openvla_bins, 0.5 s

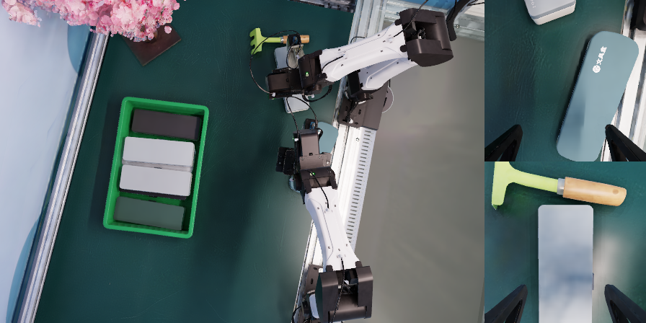R 147 -246 1171, -6 -31 95, 98 -18 1, 85. L 160 -11 1119, 2 -22 97, 99 12 0, 89. Camera 1191, 0 -11 -99

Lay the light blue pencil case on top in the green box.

129 129 142 128 129 128 238 145 125 131 128 131 151 249
